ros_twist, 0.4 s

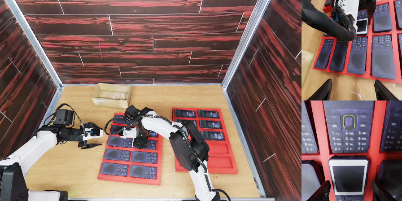R 294 -19 49, 1 11 -99, 100 -10 0, 63. L 282 176 125, 26 -71 -66, -94 -4 -33, 65. Camera -109 -79 879, 63 1 -77, 0 -100 -1

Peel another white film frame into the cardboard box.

right_twist: {linear: {x: -0.002, y: -0.016, z: 0.009}, angular: {x: 0.03, y: 0.04, z: -0.39}}
right_gripper: {position: 0.063}
left_twist: {linear: {x: 0.000, y: 0.000, z: 0.000}, angular: {x: 0.00, y: 0.00, z: 0.00}}
left_gripper: {position: 0.064}
